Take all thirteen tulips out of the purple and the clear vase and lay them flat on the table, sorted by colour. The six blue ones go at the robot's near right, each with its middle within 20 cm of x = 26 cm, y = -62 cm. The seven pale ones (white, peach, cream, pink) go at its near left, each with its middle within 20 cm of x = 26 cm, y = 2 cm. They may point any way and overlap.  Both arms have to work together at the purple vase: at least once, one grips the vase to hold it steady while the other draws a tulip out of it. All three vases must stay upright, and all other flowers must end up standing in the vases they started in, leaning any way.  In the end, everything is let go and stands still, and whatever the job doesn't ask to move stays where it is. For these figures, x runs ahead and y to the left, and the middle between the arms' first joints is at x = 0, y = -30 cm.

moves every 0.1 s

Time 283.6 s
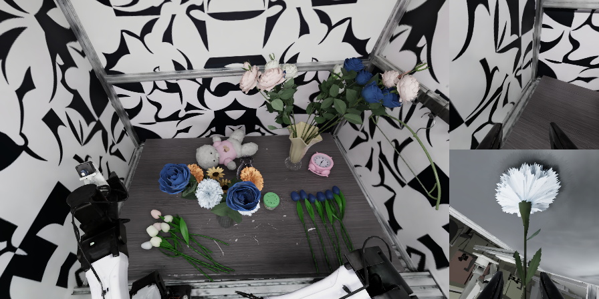C548 R527685223528577443554536576030 L403628337455521587589499546041

R497528491502503499492
R494520495502503500492
R494516498502503499492
R495513499502502498492
R497513500502502498492
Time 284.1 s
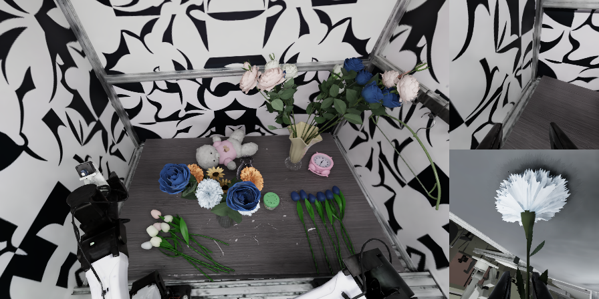C548 R526688221526578443554538575016 L403628337455521587589499546041

R498512501502502497492
R499512501502502497494
R499512501502502497495
R499510501502501497495
R499507501502501498495
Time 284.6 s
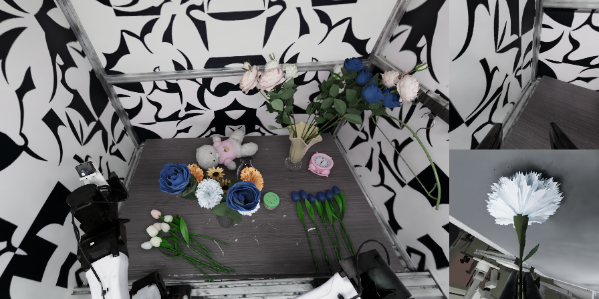C548 R526690221526578443556536575004 L403628337455521587589499546041

R499505502
R499505502
R499505502
R501502501503499502506
R502498500504498504500
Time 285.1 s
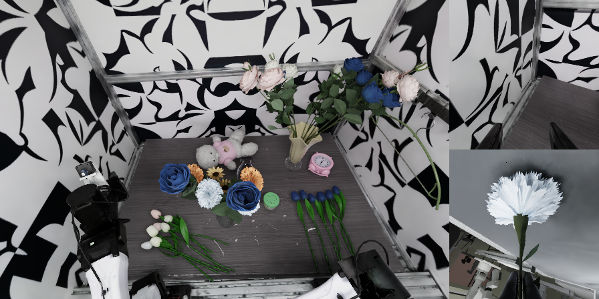C548 R526690220526577442557536574004 L403628337455521587589499546041

R504496498507497510500
R506495496510495516500
R508493497513495521500
R506491498514496523500
R503492500514497524500
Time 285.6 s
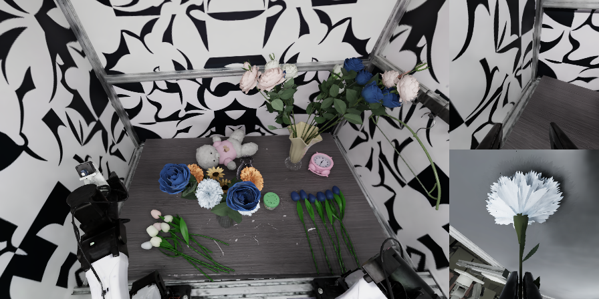C548 R530690218517587454544535583004 L403628337455521587589499546041

R500493500513497525500
R497494500512497526500
R496494499512497527500
R495494499512497528500
R493494500511497528500
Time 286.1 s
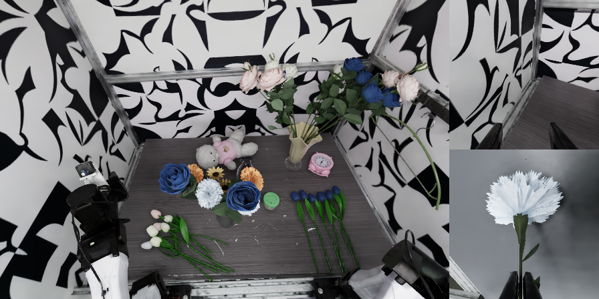C548 R534692217496595470527530592004 L403628337455521587589499546041

R491496500511497528500
R490497500510498528500
R490499501511498528500
R489500502511498528500
R488501503511498528500
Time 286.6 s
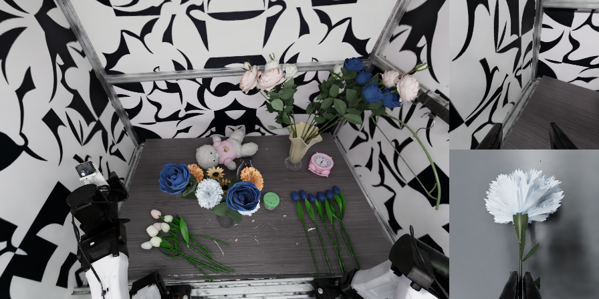C548 R535696215470594483510521597004 L403628337455521587589499546041

R488502504511498528500
R488501504510498528500
R488500504510497528500
R488501503509497526500
R487500501508498524500
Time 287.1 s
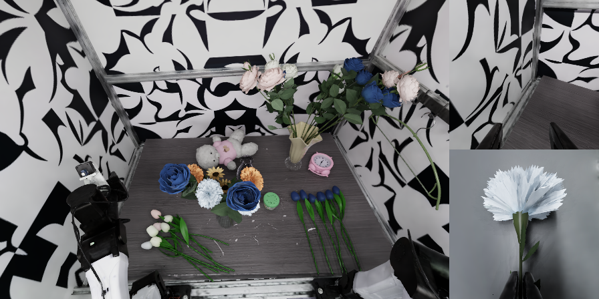C548 R535701216445583493499508600004 L403628337455521587589499546041

R487498499506498520500
R488497499505498517500
R489496499504498515500
R490497499503498515500
R491497498503498514500
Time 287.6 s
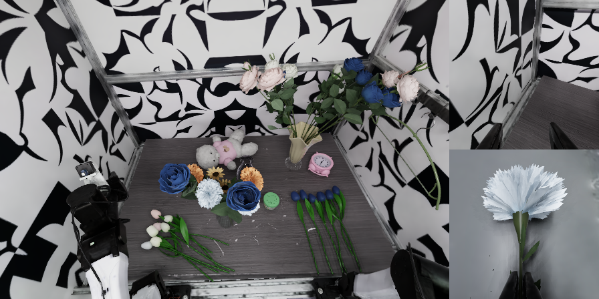C548 R533704217433574497495499600004 L403628337455521587589499546041

R492497498502498512500
R493494498501499509521
R495492498499499506521
R495490497498499505514
R494488496498500505500
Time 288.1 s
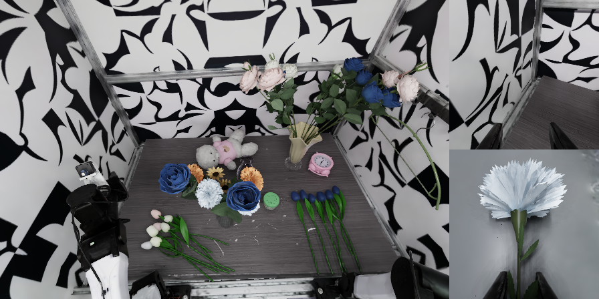C548 R532706217428570498493495600024 L403628337455521587589499546041

R494488496498500505500
R495488497498500505500
R495489496498500504500
R496491497498500503500
R497492497498500502500
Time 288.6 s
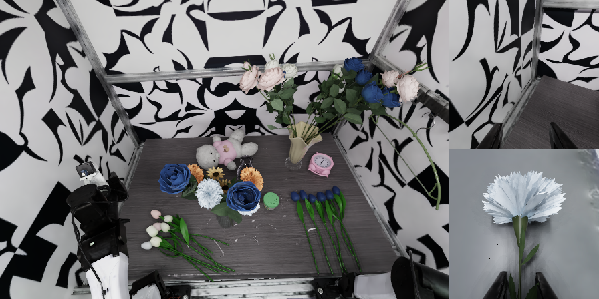C548 R531705217427568498493495600024 L403628337455521587589499546041

R498493498
R499496498
R500498499
hold
hold
R499501500500500492500
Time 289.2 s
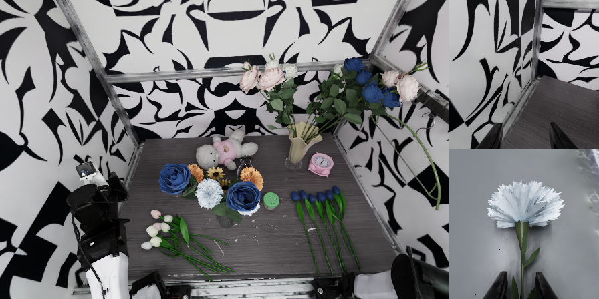C548 R531704216426567497493496600024 L403628337455521587589499546041

R499502500500500484500
R499502499500500477500
R501505501501499473500
R507510503502498470500
R511513505503497468500
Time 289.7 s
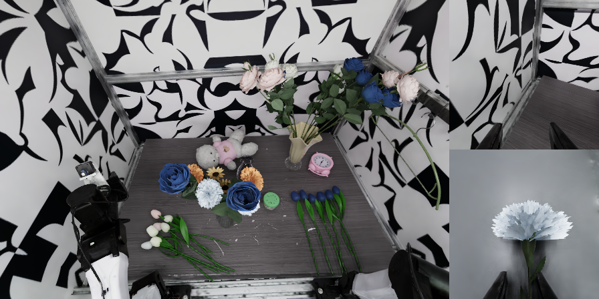C548 R527701215439579497495500600024 L403628337455521587589499546041

R514516505504497466500
R515518506505496465500
R517519507505496464500
R518517507504497464500
R518517507503497472495
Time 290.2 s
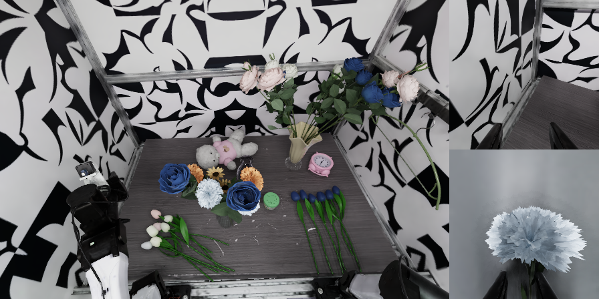C548 R526702214470595499494500600023 L403628337455521587589499546041

R519516506502497480495
R519515507502497486492
R515512505502498489492
R512511504502499491492
R510511504502500492494
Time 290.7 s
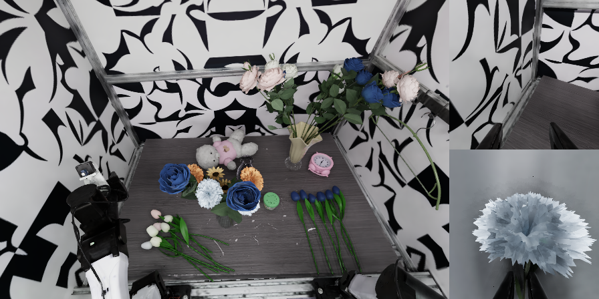C548 R529704215479598499492499600010 L403628337455521587589499546041

R508510503501500493495
R506508503501500494495
R504504502500500497495
R503504501
R503504501
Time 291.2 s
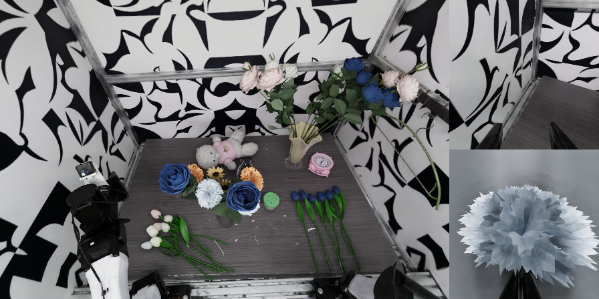C548 R529705216482598500492499600004 L403628337455521587589499546041

R503503501
R503494501501500499506
R503484501
R501464504500500503500
R497445505500499508500
R492427506498499514500
R488415508498499519500
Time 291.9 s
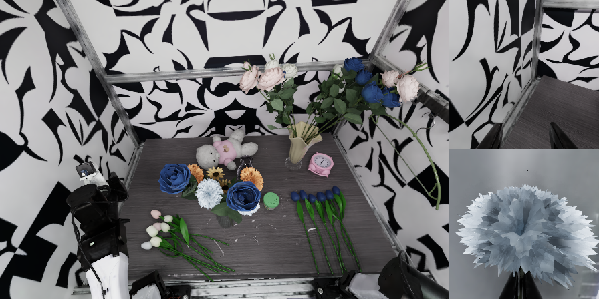C548 R530693217481598499491499600004 L403628337455521587589499546041

R488415513499499522500
R490419518501499522500
R491422523501499523500
R490422526501499525500
R489424532500499528500
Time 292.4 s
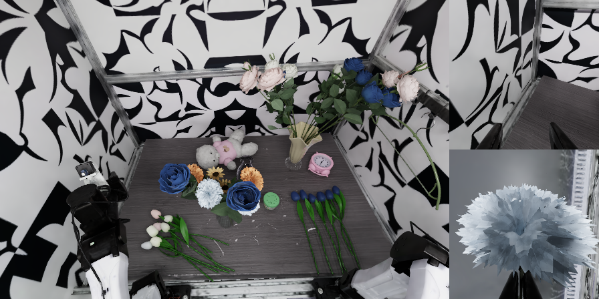C548 R526665222459591495489500599004 L403628337455521587589499546041

R488425536500499531500
R487429540500500532500
R486433542499501533500
R485438543499501532500
R485439542499501533500
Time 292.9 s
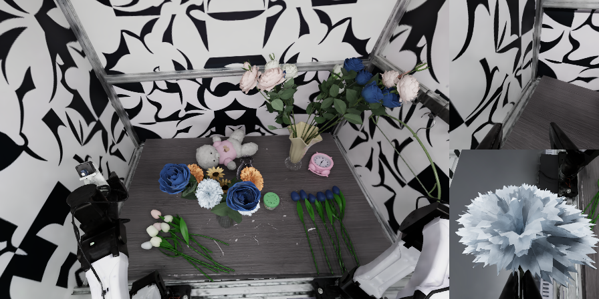C548 R524645234435575491486499599004 L403628337455521587589499546041

R488437545499504533500
R491436548500506534500
R496437553500509533500
R501439557501511532500
R504446553501513528500
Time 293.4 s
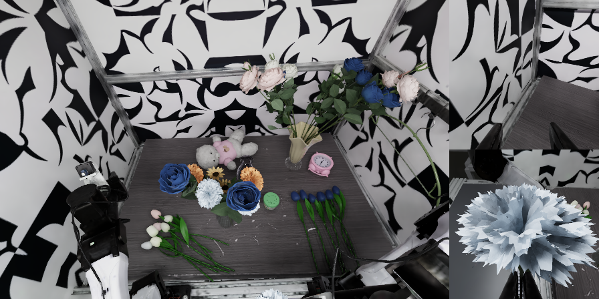C548 R521626257413549499496495600004 L403628337455521587589499546041

R506453546501512524500
R507459541501512522500
R505467528500508517500
R507469527499508516500
R509467530499508517500
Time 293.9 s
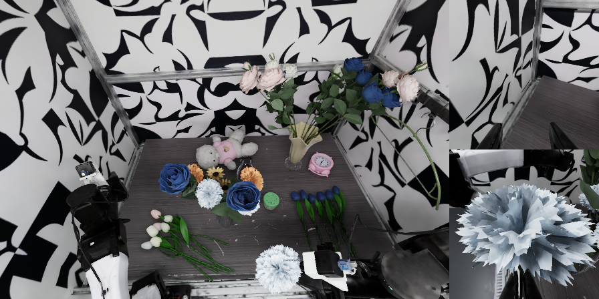C548 R523617272407535513511493599004 L403628337455521587589499546041

R513464538499511519500
R510468525499507517500
R511466523500505517500
R511466526500506516500
R514465535501509517500
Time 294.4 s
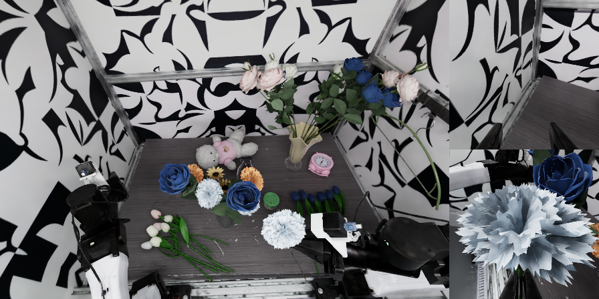C548 R527612287408527528528496596004 L403628337455521587589499546041

R512467521501504516500
R512465517502502516500
R512464519503502516500
R515461529503505516500
R511463516504501515500
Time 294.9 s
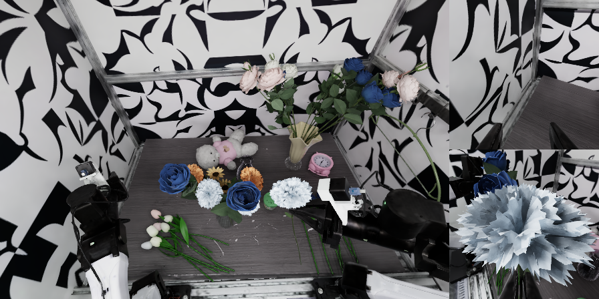C548 R532609302411521540541500591004 L403628337455521587589499546041

R509461512505498514500
R509459513506498514500
R513457522507502514500
R509460513508500513500
R506463506508498511500
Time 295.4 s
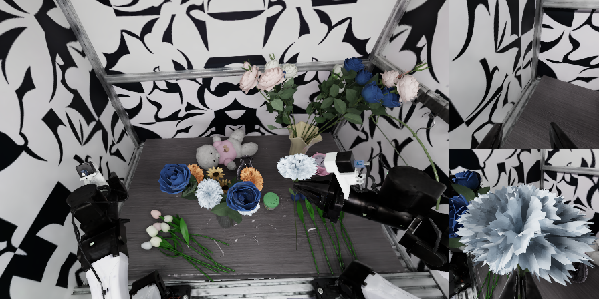C548 R536604315413516547548506587004 L403628337455521587589499546041

R506463504509499511500
R508463506509501510500
R508465505508501510500
R506467503508501509500
R506468501508501508500
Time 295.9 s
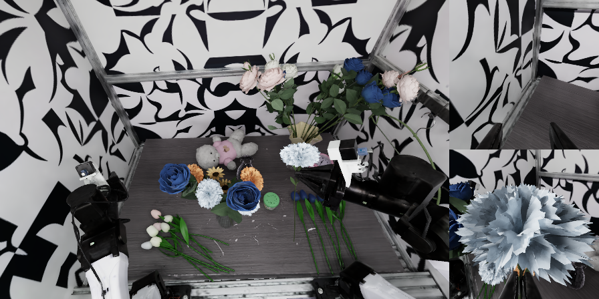C548 R538601320414513549550508586004 L403628337455521587589499546041

R505469499508501508500
R506470499508501508500
R506471500508502507500
R506471500508502507500
R505472497508501506500
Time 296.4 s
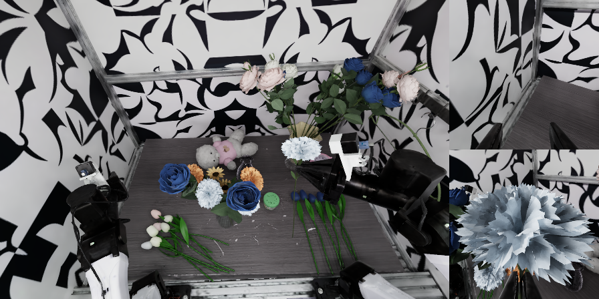C548 R539599323414511550551509585004 L403628337455521587589499546041

R505473495509501506500
R504474493509500506500
R504474492509500506500
R504475492508501506500
R503476492508501506500
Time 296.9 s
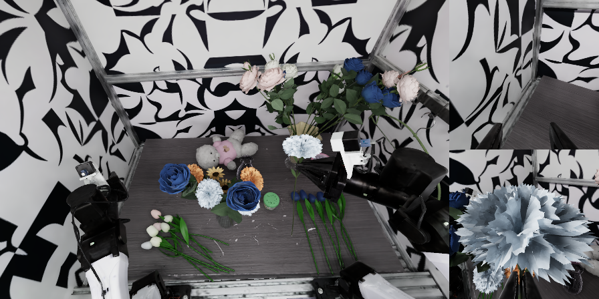C548 R539597324414509550551509586004 L403628337455521587589499546041

R503479493507501505500
R503483495506501503500
R502489497504501502500
R501496499
R500502502
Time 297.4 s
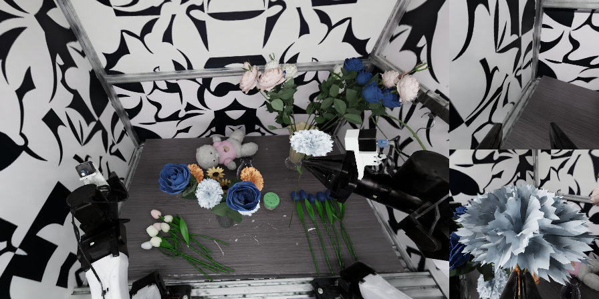C548 R540591321414501551551505586004 L403628337455521587589499546041

R500506503
R500506503
R499506503
R499506502
R499505502
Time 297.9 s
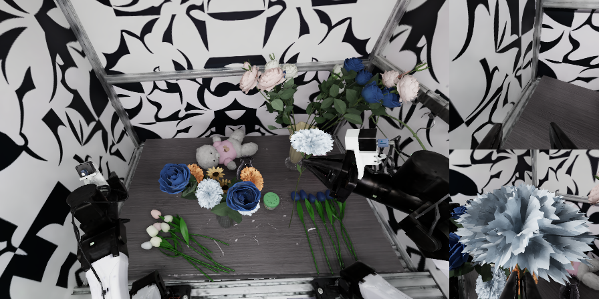C548 R540591322414501552552505586004 L403628337455521587589499546041

R499505501
R499505501
R499505501
R499504500
R499502500
